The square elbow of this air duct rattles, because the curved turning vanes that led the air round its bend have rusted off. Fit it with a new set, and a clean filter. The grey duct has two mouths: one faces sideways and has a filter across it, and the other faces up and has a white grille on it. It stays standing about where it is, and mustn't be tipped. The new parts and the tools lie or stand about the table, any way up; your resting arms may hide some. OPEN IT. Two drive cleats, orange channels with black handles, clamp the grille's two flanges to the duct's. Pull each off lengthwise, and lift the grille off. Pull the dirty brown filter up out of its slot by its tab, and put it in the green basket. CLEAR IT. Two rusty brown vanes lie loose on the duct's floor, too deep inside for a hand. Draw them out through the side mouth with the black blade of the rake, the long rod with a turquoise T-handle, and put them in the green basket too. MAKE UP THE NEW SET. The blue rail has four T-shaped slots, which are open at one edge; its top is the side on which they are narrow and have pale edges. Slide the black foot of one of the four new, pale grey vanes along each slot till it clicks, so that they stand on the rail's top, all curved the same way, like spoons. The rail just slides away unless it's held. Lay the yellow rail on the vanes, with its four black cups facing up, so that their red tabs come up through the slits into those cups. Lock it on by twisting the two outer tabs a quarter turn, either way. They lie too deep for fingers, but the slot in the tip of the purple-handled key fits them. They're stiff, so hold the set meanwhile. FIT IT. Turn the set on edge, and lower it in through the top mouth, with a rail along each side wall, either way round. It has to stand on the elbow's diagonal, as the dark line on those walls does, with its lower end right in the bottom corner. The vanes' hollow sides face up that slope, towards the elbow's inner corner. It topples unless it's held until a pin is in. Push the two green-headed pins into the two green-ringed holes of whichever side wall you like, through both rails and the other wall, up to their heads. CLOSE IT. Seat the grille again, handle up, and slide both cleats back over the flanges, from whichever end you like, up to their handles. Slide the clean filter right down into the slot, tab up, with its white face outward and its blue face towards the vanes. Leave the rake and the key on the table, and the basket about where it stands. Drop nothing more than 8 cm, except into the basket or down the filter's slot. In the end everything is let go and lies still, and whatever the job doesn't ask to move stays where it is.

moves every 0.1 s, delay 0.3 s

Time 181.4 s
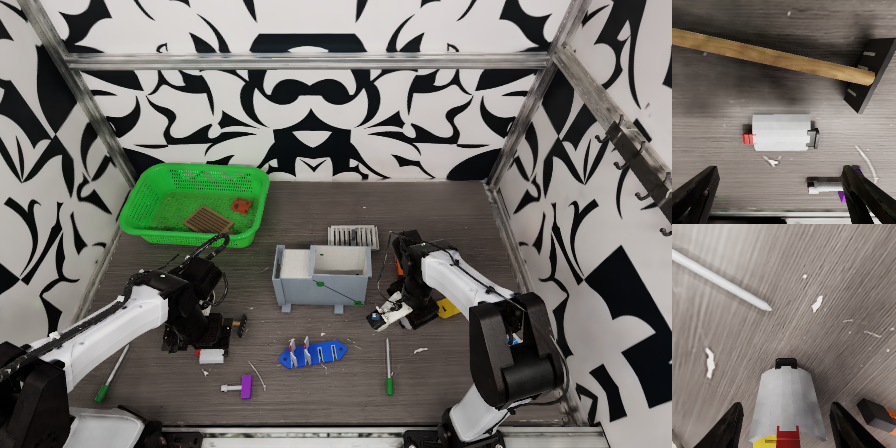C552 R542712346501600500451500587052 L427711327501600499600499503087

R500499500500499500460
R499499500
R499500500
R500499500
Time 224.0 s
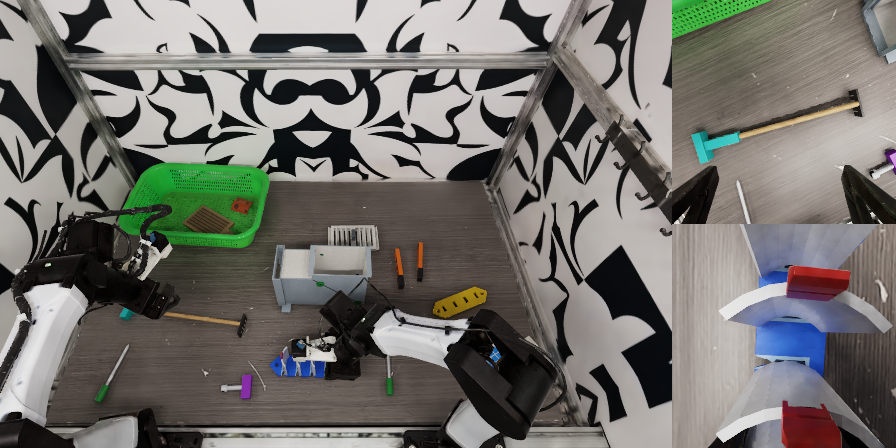C552 R493721319460592499501501600047 L406682345517591538591500458088

R485498506503533503490
R485498505504532503490
R486498505504530503490
R488498508504526503490
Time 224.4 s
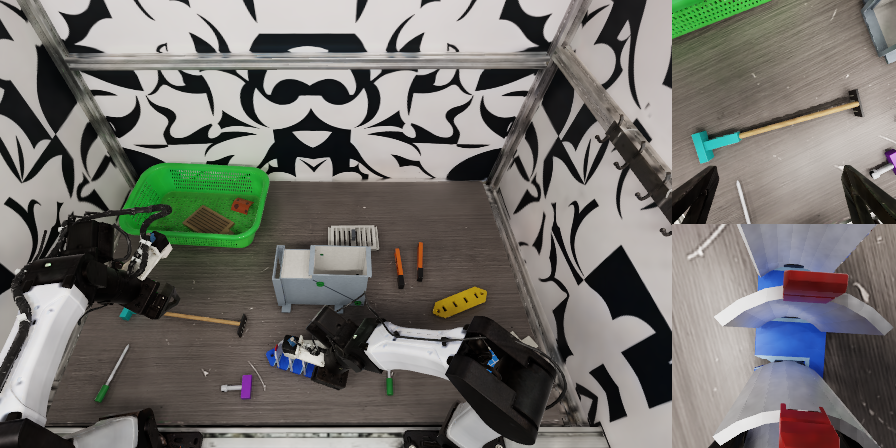C552 R489721317463592510527500596047 L406682345517591538591500458088

R489498511504524503490
R488498510504523503490
R487498508503520503490
R488499507503516504490
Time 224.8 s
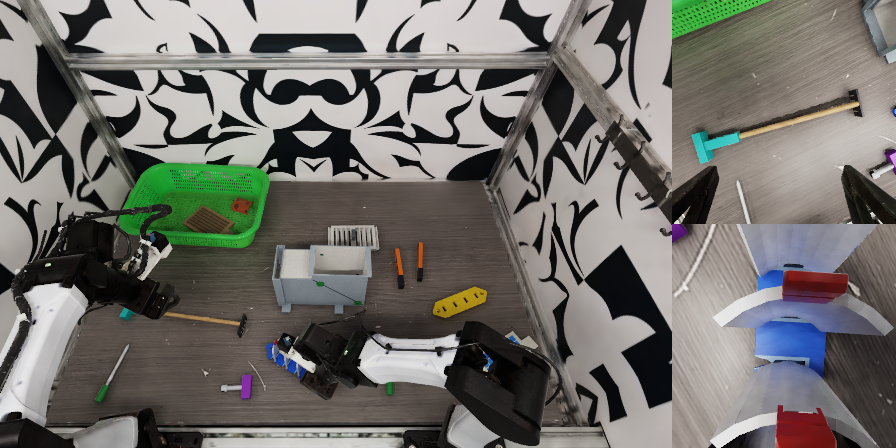C552 R486721315466592518546500589047 L406682345517591538591500458088

R489500506503513504490
R490500505502509504490
R490500505502506504490
R490500504502504504490
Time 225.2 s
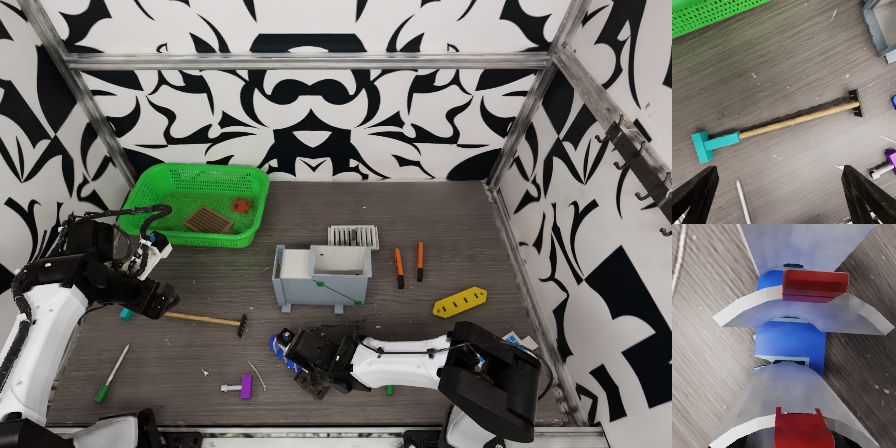C552 R485721316470592525560498580047 L406682345517591538591500458088

R490500504502503504490
R490500504502502504490
R490500504502502504490
R490500504502502504490
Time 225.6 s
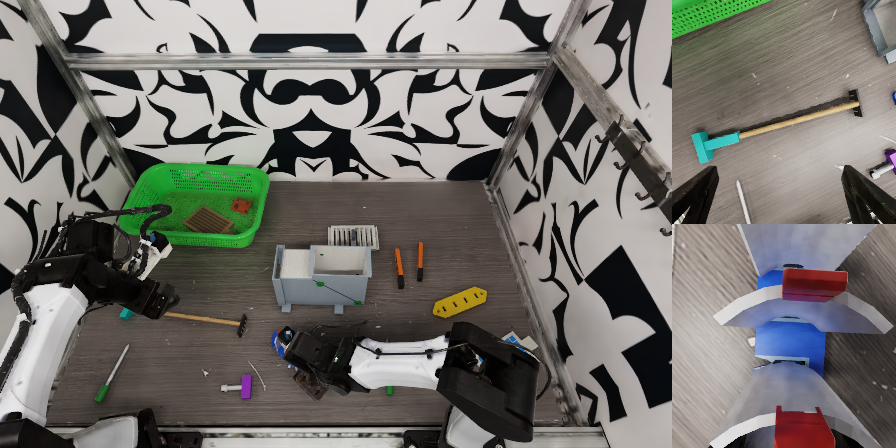C552 R485721317471592527564498577047 L406682345517591538591500458088

R490500504502502504490
R490500504502502504521
R490500504502501503521
R490500504502501503519
R493500502502501502500
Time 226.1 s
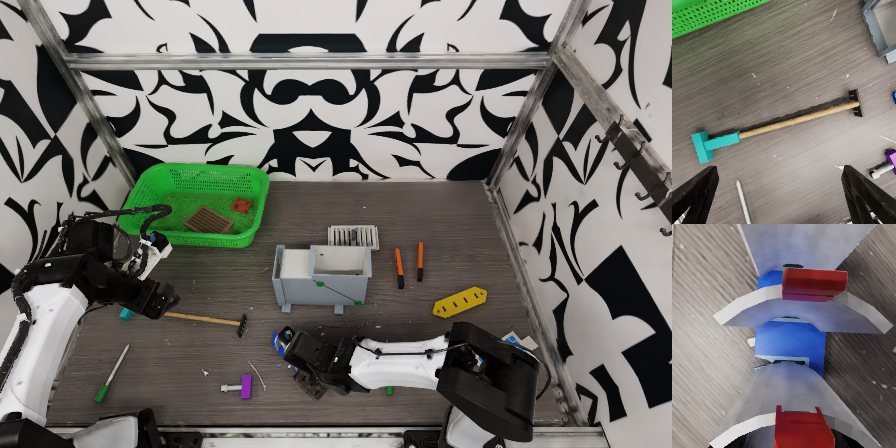C552 R485721317471592527564498577047 L406682345517591538591500458088

R496500501
hold
R501485502
R501471503
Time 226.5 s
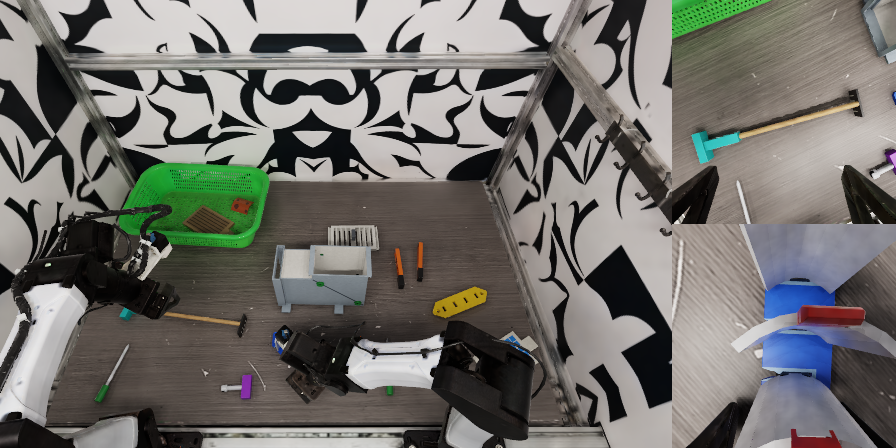C552 R483722317469591527565499576066 L406682345517591538591500458088

R501450503
R499431504502500502500
R507426514503506501500
R521433523502512496500
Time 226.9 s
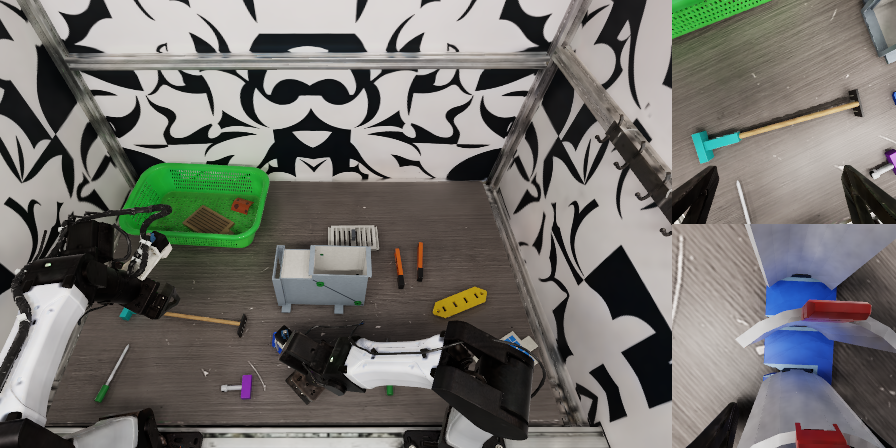C552 R483719316472592526565499576066 L406682345517591538591500458088

R536453528500519491500
R545466530499523489500
R539479520500518491500
R538481518500519493500
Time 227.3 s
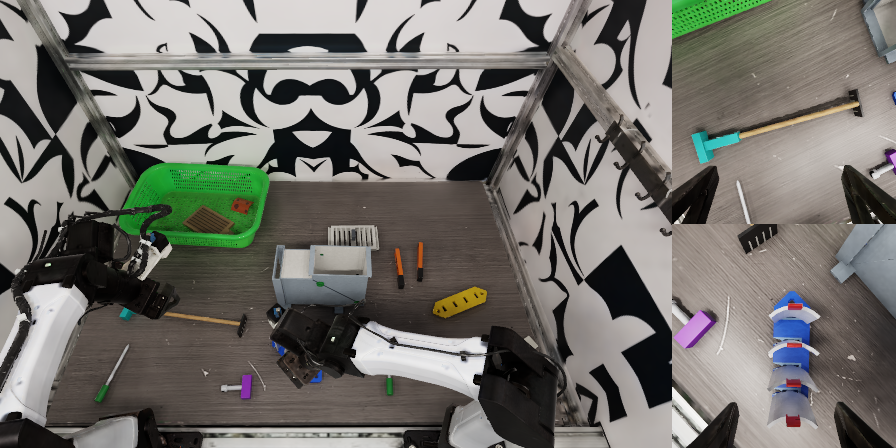C552 R481699320470591529569499573066 L406682345517591538591500458088

R538480519500521494500
R540477524501525495500
R542476526502528496500
R543480523502528496500
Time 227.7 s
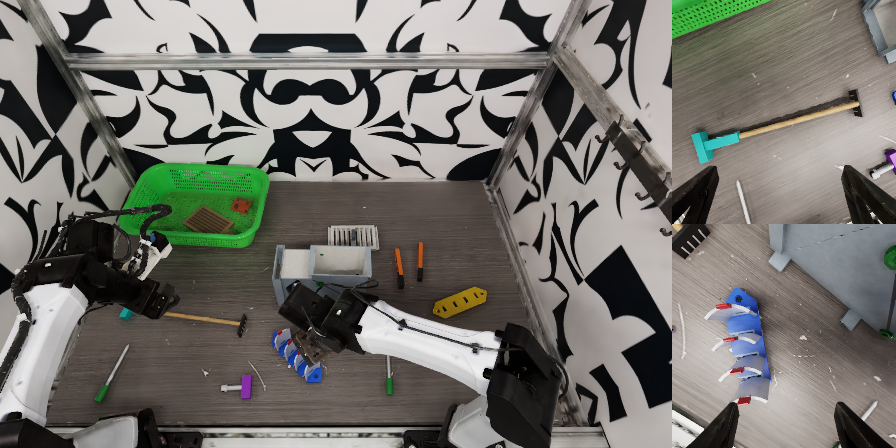C552 R491695327484594531581494559066 L406682345517591538591500458088

R544483520501528495500
R543484519502528495500
R542485518502528496500
R542487516503528496500
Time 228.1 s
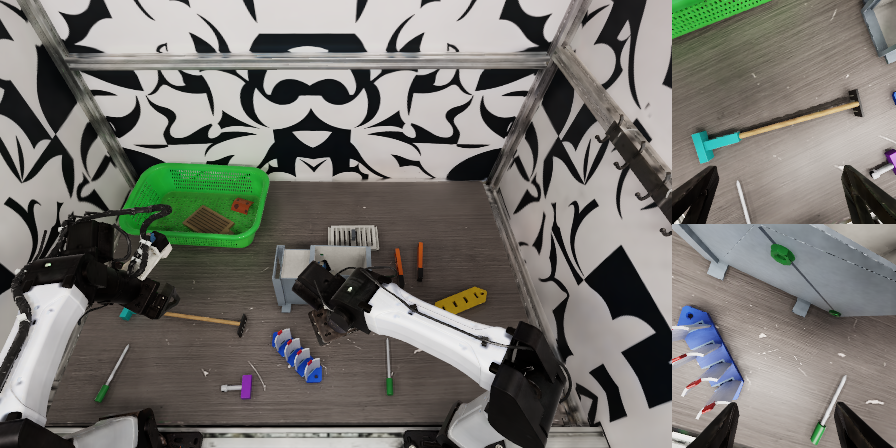C552 R503690335498595532594491533066 L406682345517591538591500458088

R543489515503528495500
R542490514503528496500
R541491514504528496500
R541492513505528496500
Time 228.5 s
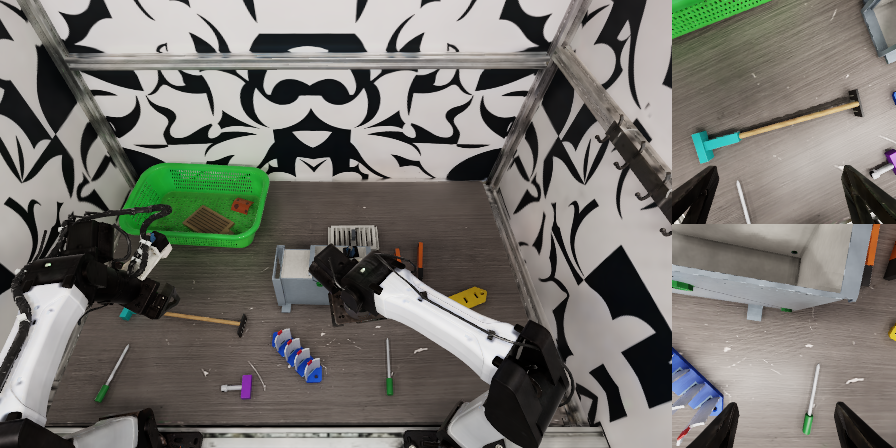C552 R514688340509595530599488506066 L406682345517591538591500458088

R540493512505528496500
R540495512505528496500
R540496511506528496500
R540498510506528495500
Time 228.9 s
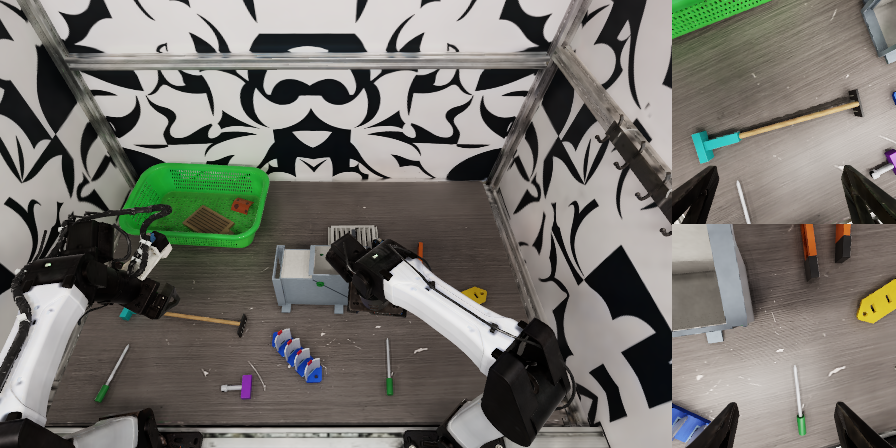C552 R524688343519594527597486479066 L406682345517591538591500458088

R540501509506528495500
R542505507506528495500
R542508506506528495500
R542511506507528495500
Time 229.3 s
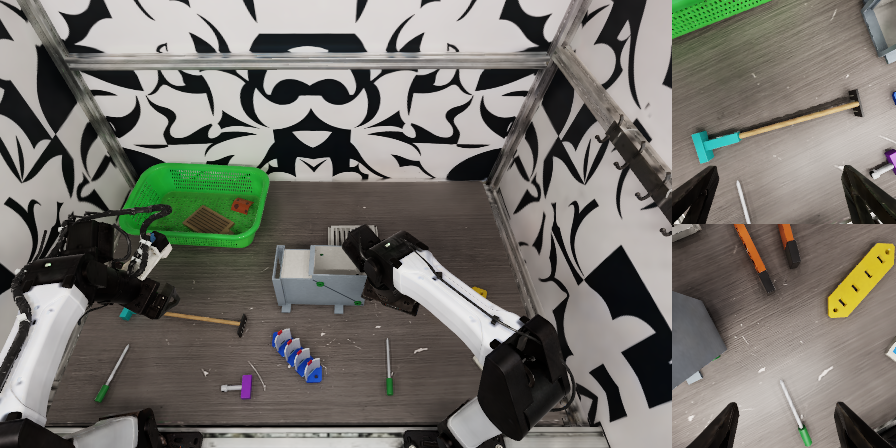C552 R534689347527593524587487453066 L406682345517591538591500458088

R540513508509527495500
R541517509510527495500
R541520510511527496500
R530512509510519496500
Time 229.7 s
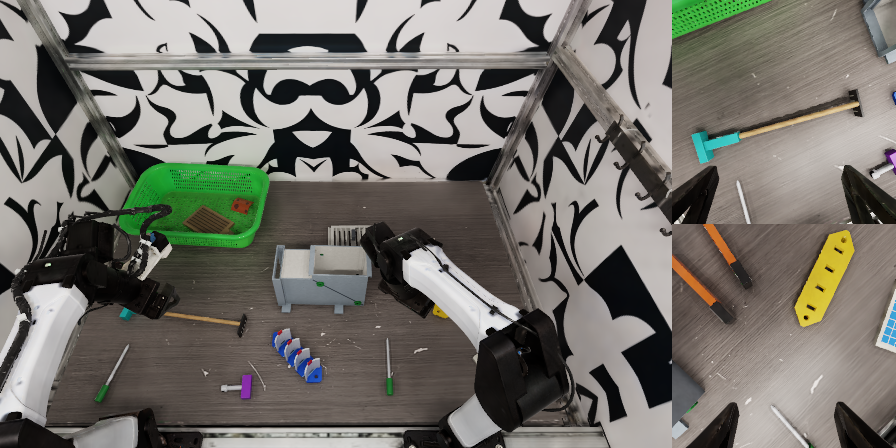C552 R543693349535592519573486433066 L406682345517591538591500458088

R526512510510515496500
R523511510510512496500
R524514509509512496500
R524512508508511496500
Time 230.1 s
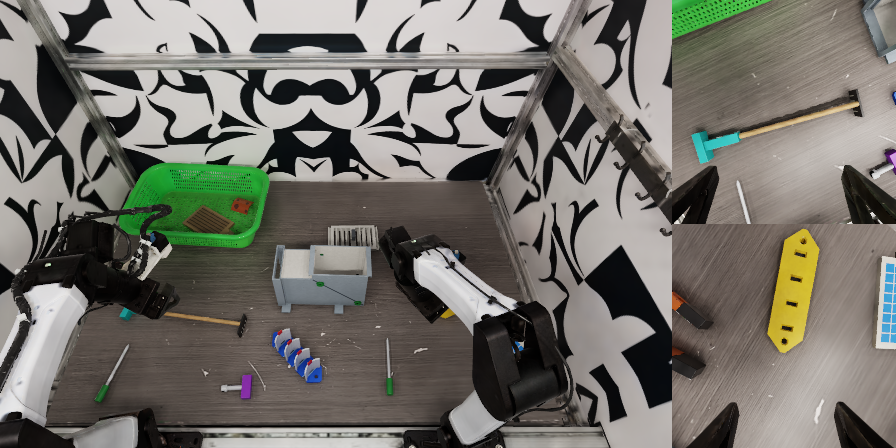C552 R553701350540590515554489417066 L406682345517591538591500458088

R520507508507508496500
R517504507507506496500
R516503506506505496500
R515504504505504496500
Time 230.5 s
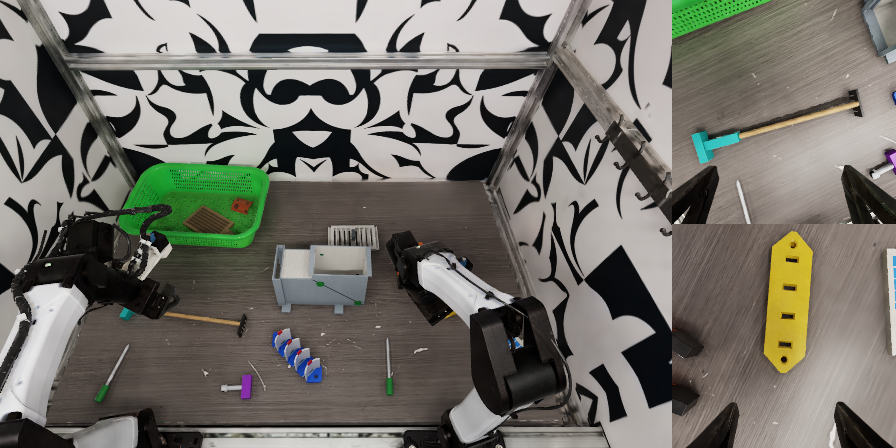C552 R558707352542589516545495411066 L406682345517591538591500458088

R515503503504504496500
R515503503504503495500
R515503503504503495500
R515502502503503495500
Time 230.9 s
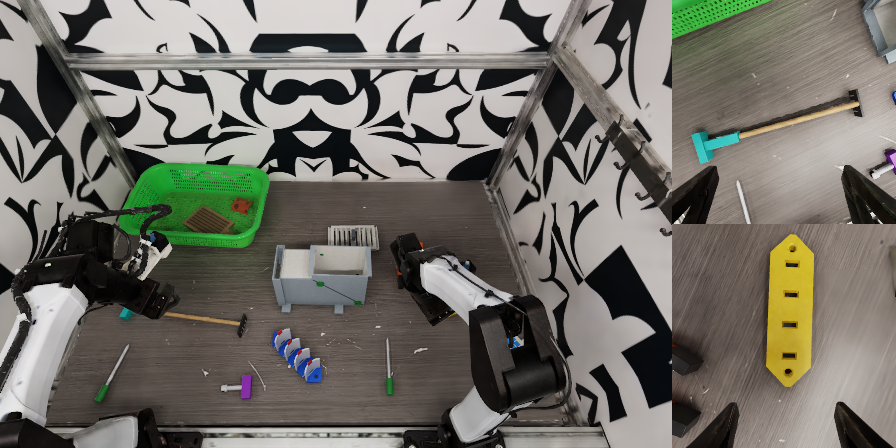C552 R560709354542589518542498409066 L406682345517591538591500458088

R513499501502503496500
R512496501502502496500
R511495500502502496500
R511495499501501496500
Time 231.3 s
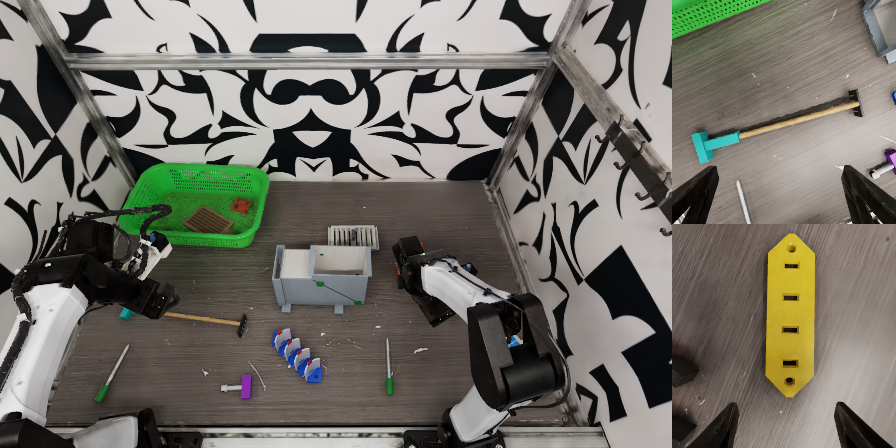C552 R561712354543588519541500409066 L406682345517591538591500458088

R511495499501501496500
R509495498501501496500
R506496499501500497500
R503496500
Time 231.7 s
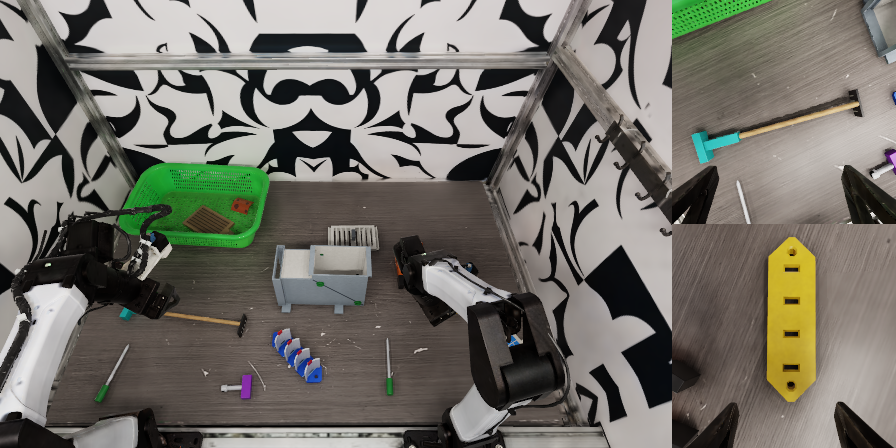C552 R562712355543588519540500408066 L406682345517591538591500458088

R501496501
R500496501
R499497501
hold
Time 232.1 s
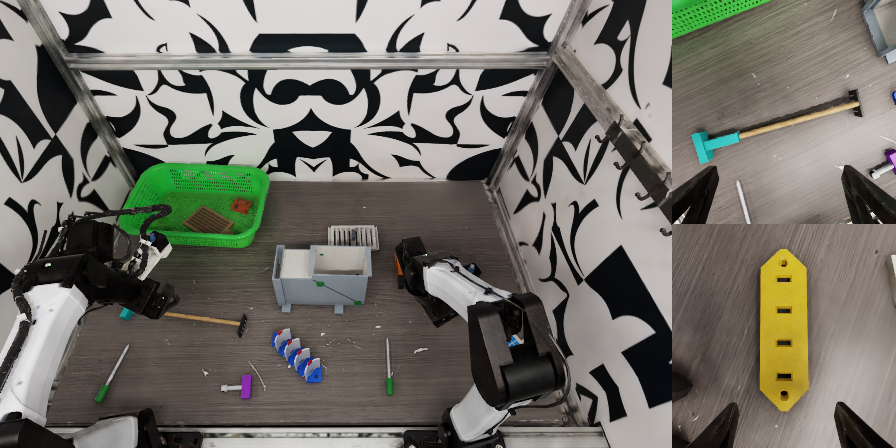C552 R564711354547587518539499408066 L406682345517591538591500458088

hold
hold
hold
R502505501
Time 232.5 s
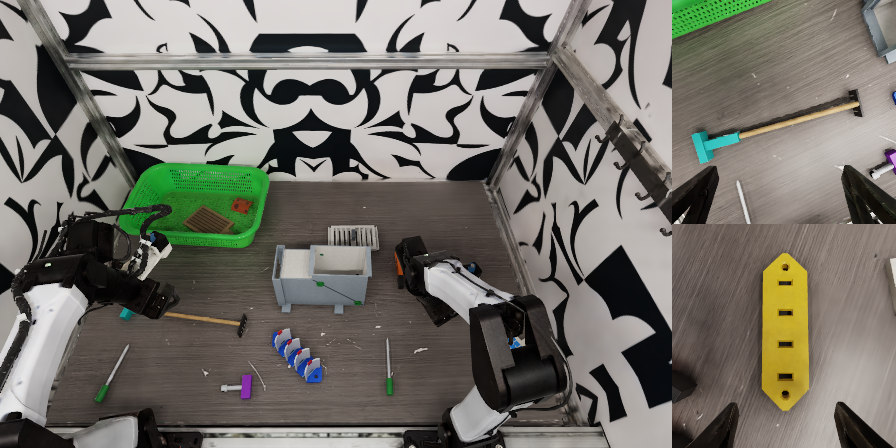C552 R564710354546586520539500408066 L406682345517591538591500458088

R504510502
R506516503
R506519503
R503516503
R502517503
R502517503
R503518502
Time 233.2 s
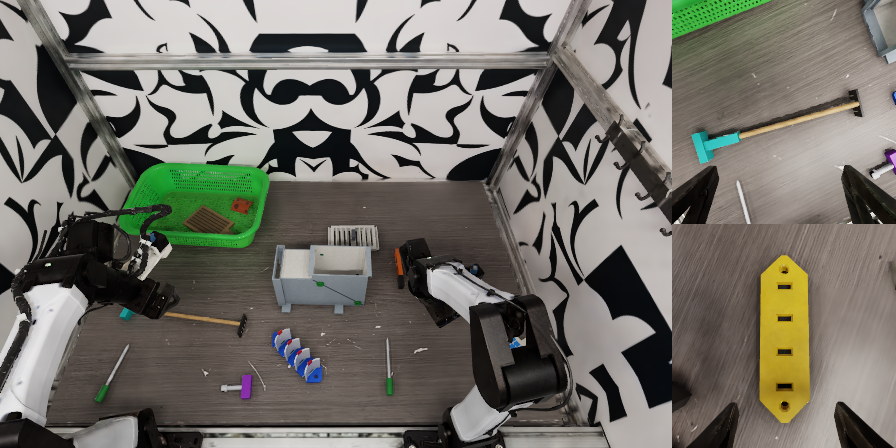C552 R566713355547586520539501408066 L406682345517591538591500458088

R502516500497500501500
R501515501
R501515501
R501517500
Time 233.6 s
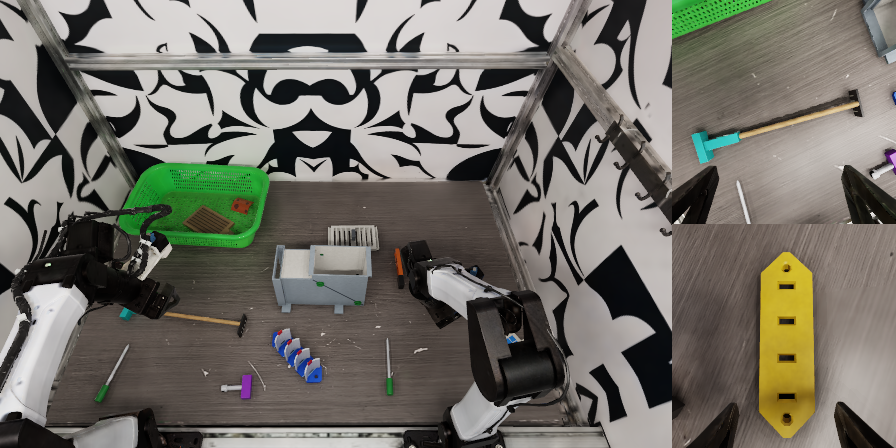C552 R567716356547586521539501408066 L406682345517591538591500458088

R501518499
R500515499
R499512499
R498510499
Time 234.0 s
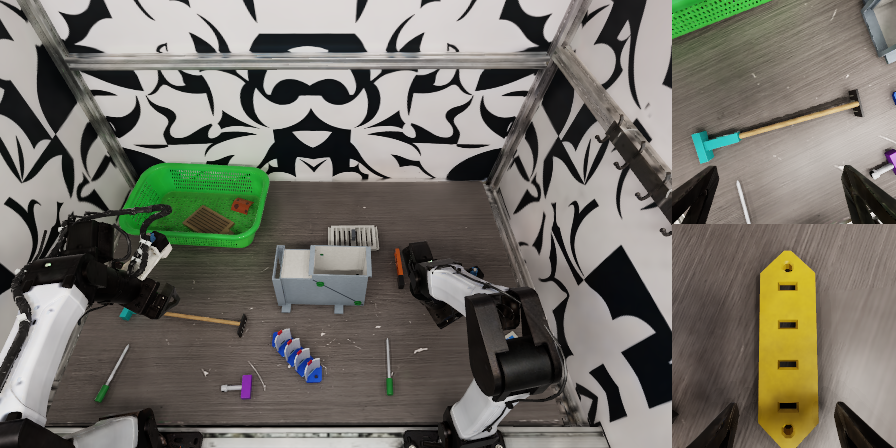C552 R568718356547586520539500408066 L406682345517591538591500458088

R498510499
R499510498
R499508498
R498505498
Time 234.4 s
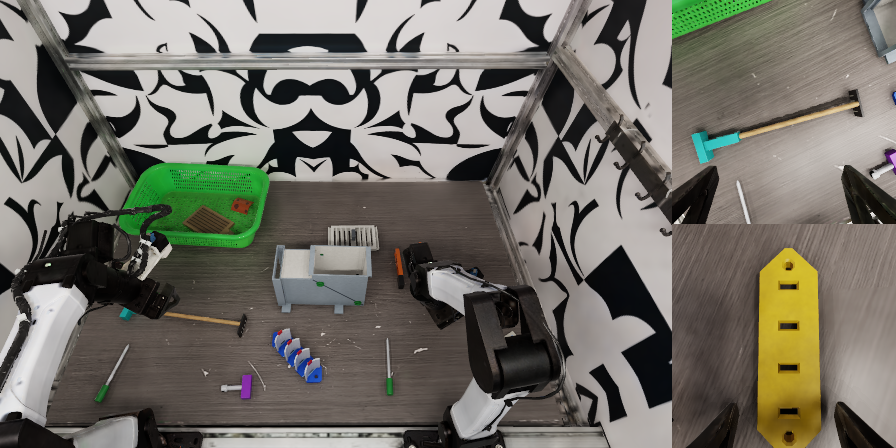C552 R568719357547586521539501408066 L406682345517591538591500458088

R498502499
R498502499
R499501499
hold
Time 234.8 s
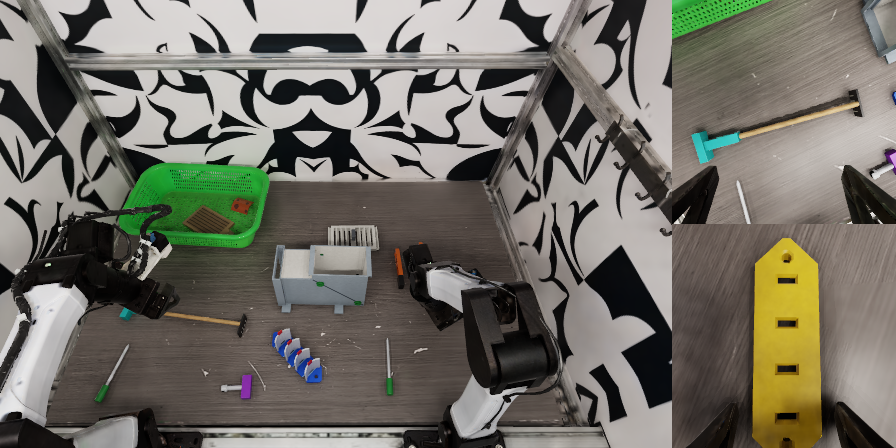C552 R568721356546587519539499408066 L406682345517591538591500458088

hold
hold
R500500500500500499460
R500500500500500499460
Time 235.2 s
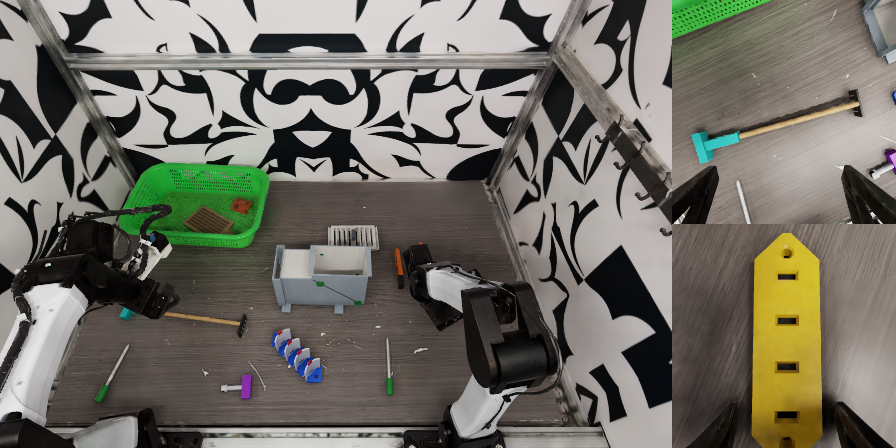C552 R567721356546587519539499408066 L406682345517591538591500458088

R500500500500500499460
R501500500500501499460
R501500500500501499460
R501500500500501500460
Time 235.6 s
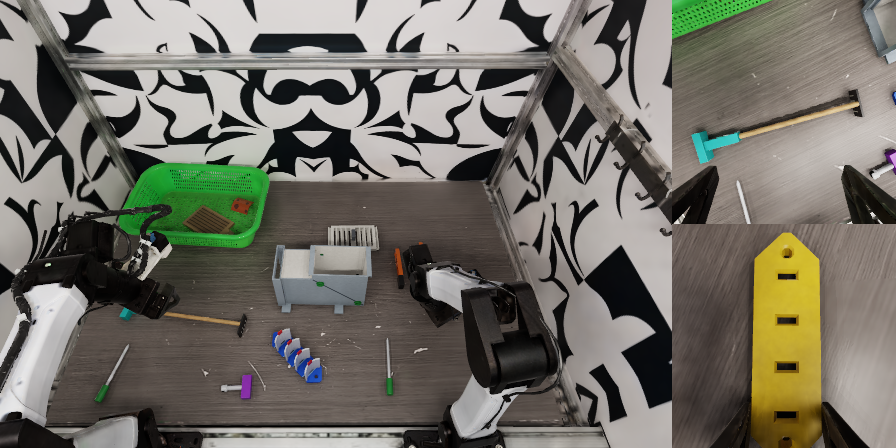C552 R567721356546587519539499408046 L406682345517591538591500458088

hold
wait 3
R495487503500500501490 L507497503504503499460
R490475506500499502490 L514493507508507499460
R483463509501499506490 L522493509511510498468
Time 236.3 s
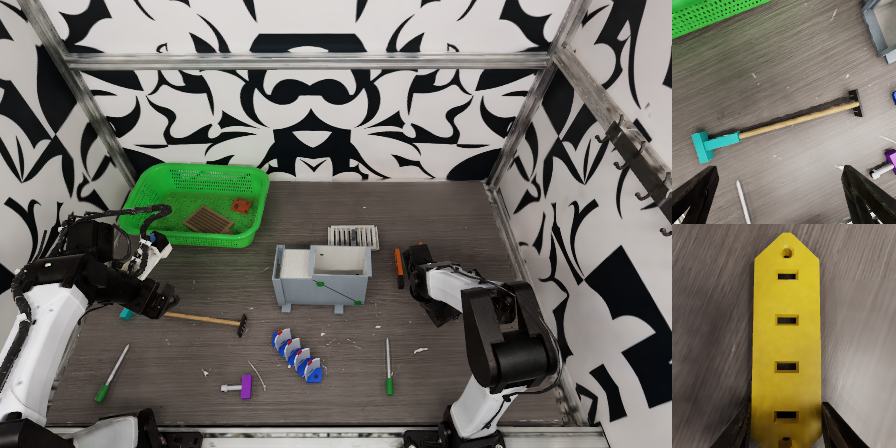C552 R567721356546587519539499408046 L406682345517591538591500458088

R476456512503499510490 L528495509513513498489
R473453509504499512490 L531498509513514497494
R470452505504499515490 L532500509514514497500
R468453501504499517490 L533499510514514496500
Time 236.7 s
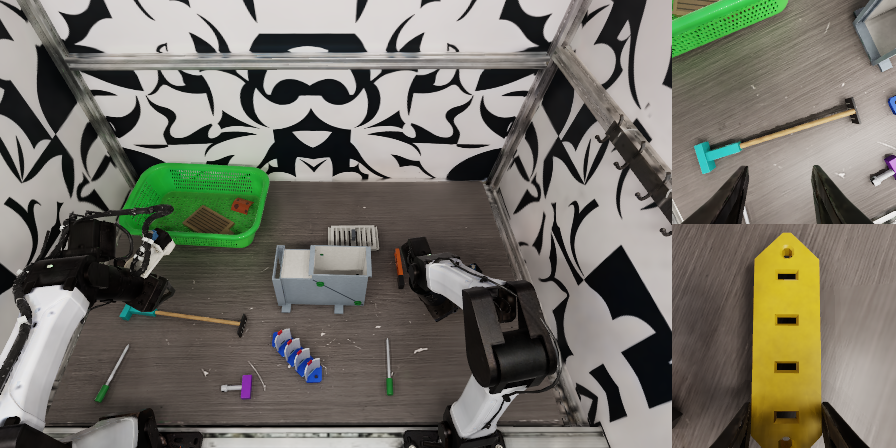C552 R566716358544588518539499408046 L409680347520588543589502454042

R467455499503499518490 L533498509515513496500
R465456497503499520490 L534496509515514496500
R463455495504499521490 L536496507516515496500
R466459494504499520490 L533495506515513496500
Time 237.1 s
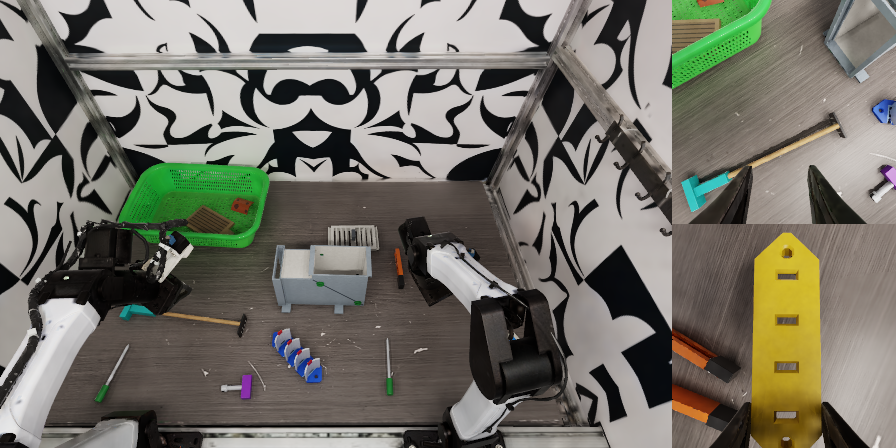C552 R558704362533592521538507408046 L419681349529582549582505443039

R465458492504498521490 L535495504515514495500
R464457491504498522490 L538494503516515494500
R467461492504498520490 L534494503514513495500
R465458490504497521490 L536493500515514494500
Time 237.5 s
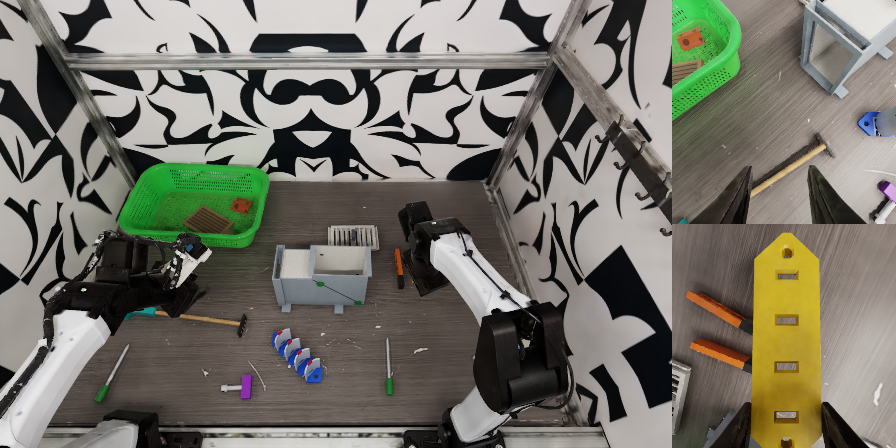C552 R549694362517596523536515408046 L428681350539575554574510433039

R463457488504497523490 L537491499516514493500
R467461488504497520490 L533492497515513494500
R466458486505496522490 L535490495515514493500
R464456484504495523490 L537489494516515493500
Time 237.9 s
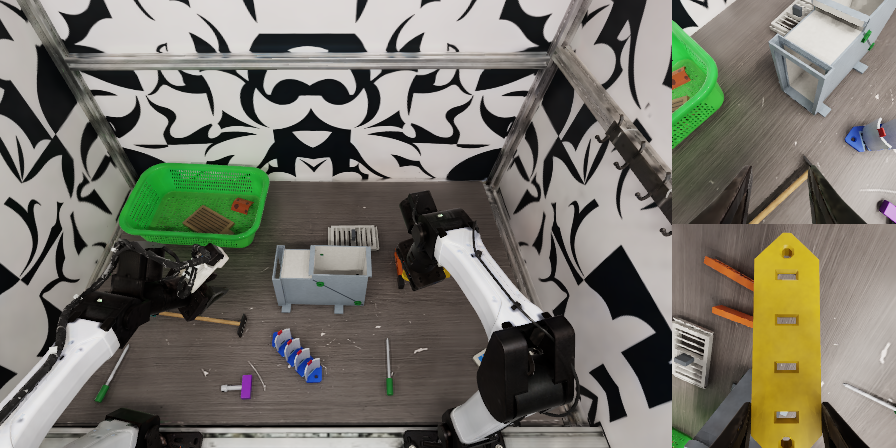C552 R541686360500597523533522408046 L439681350550566556565514425039

R469460487504496521490 L532490494514513494500
R467457485505495522490 L534490491515514493500
R465456481505494524490 L537487489516515492500
R470461483505494521490 L532489489514513493500
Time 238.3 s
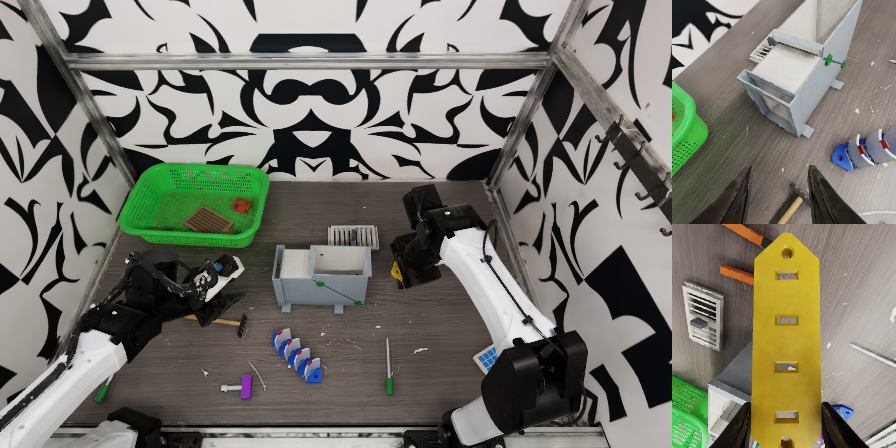C552 R533678357483596524529528408046 L449681348561557555555520419039

R468458481505494522490 L533487486515514492500
R467456480505493524490 L536486484517514491500
R471461483505493521490 L531488485514512492500
R471459481505492522490 L532486483515513492500
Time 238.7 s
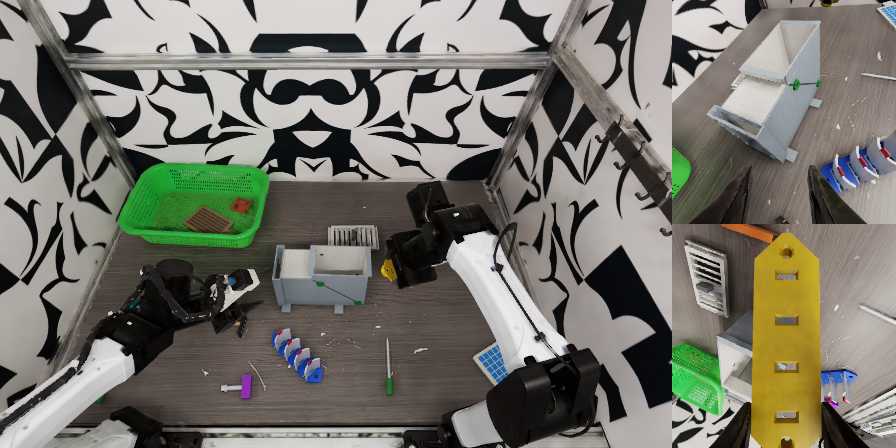C552 R527670353467591523526532409046 L459680344571548551544525414039

R470458478505492524490 L533483483516513491500
R473461480505492521490 L530488484514512492500
R473462478506491522490 L533490482513512493500
R473465477505490523490 L535490483514511492500
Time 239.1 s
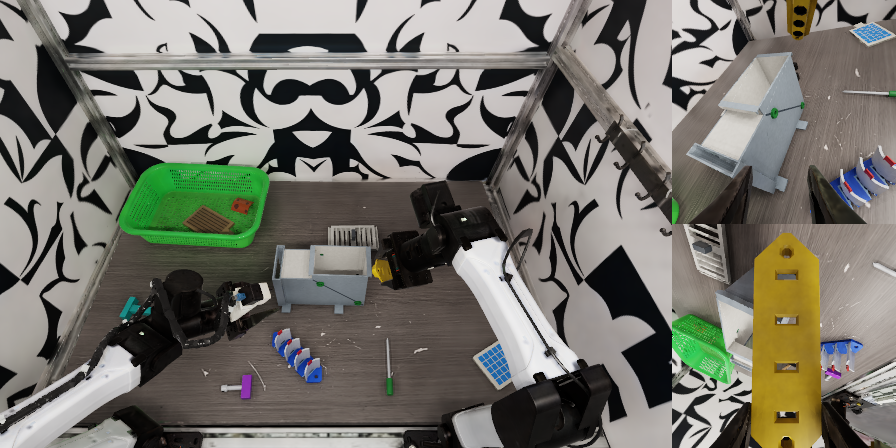C552 R520664349452585521523536410046 L468678339581538546535533412039

R475469478505491522490 L533490483514510493500
R474470475505489524490 L531492489513507494500
R472471473505487526490 L529491495512504494500
R471478471505485529490 L521492498510501495500
